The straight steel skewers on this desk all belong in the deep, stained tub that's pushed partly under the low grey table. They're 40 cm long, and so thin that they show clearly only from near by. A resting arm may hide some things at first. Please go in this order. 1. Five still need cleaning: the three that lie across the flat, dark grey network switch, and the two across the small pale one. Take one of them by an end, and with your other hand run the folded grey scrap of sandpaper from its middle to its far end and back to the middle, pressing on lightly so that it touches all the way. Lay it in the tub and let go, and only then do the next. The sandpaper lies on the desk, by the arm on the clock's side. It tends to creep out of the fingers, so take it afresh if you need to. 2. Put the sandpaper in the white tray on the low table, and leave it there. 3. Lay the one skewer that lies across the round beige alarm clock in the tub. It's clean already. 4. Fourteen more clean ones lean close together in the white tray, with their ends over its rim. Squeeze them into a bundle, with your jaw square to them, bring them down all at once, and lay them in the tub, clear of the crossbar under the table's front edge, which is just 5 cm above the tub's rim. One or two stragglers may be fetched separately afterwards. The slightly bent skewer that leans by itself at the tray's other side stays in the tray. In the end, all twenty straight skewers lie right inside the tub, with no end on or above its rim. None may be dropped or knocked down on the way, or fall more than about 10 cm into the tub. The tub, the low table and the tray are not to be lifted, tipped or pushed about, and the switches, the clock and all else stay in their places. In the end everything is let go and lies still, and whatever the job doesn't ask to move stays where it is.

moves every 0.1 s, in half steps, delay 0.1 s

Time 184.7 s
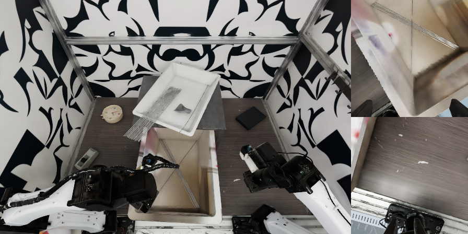C553 R570672309492596525595499532020 L472653302525586544586501449090

L472400611523486481500
L484408611523496484500
L498406607529510482500
L496404606537516484500
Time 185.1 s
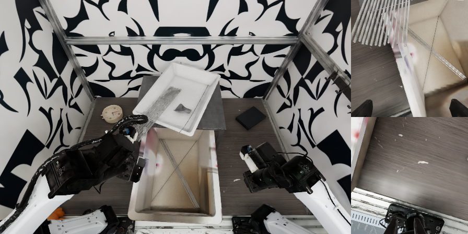C553 R570672309492596525595499532020 L463641319522581555594498466090

L484396607545518487500
L497414572538520490500
L512430539535522492500
L525448517526522495500
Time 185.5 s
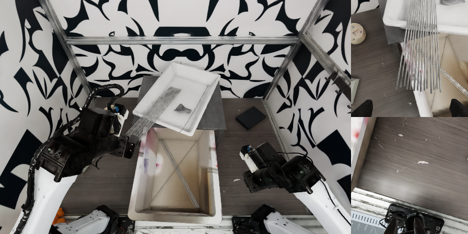C553 R570672309492596525595499532020 L459634332523575561594499466090

L521456512522516494500
L515458514520512493500
L513458514520508493500
L509462512520506493500
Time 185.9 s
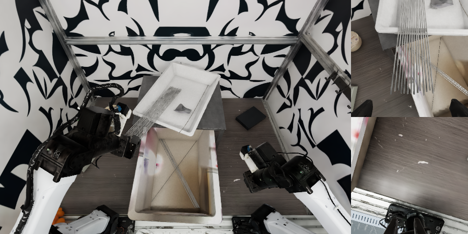C553 R570672309492596525595499532020 L461632332528573562592499460090

L506472510515502495500
L501482505509500496500
L501492503
hold
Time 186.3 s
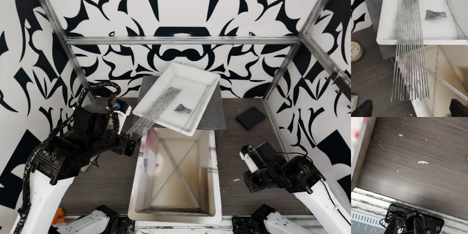C553 R570672309492596525595499532020 L461629333530568566591500459090

hold
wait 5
L511510525495500501500
L524518551491500504500
L534524573487500506500
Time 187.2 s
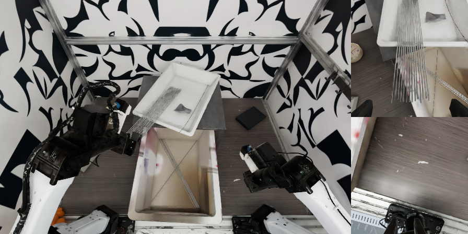C553 R570672309492596525595499532020 L462629335530569566591500459090

L540528586487500506500
L540530586487500506500
L535524578488502505500
L535514576491502504500
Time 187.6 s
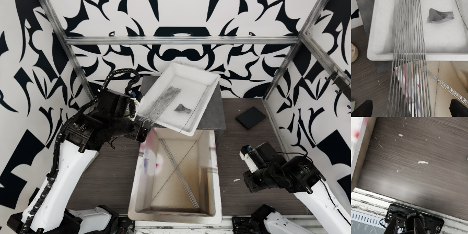C553 R570672309492596525595499532020 L469635349527576559591500459090

L535518578491502504500
L536524577488502505500
L536532577484502507500
L533536575484502507500
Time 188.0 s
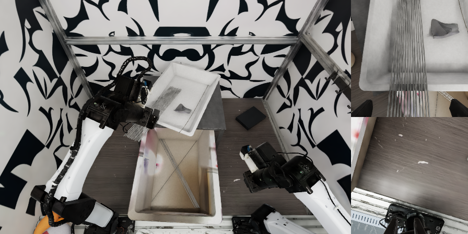C553 R570672309492596525595499532020 L476637363526579556591500459090

L531542566481502510500
L514540536482502508500
L508542523481502510500
L504546514481502510500
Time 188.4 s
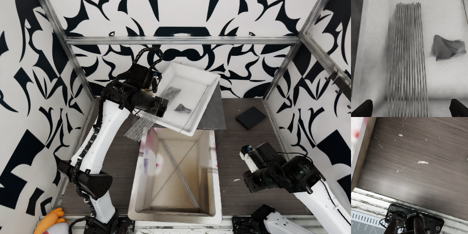C553 R570672309492596525595499532020 L481641373524582552591499459090

L502536508483502509500
L502548508481502510500
L500552504481502510500
L501548505482502508500
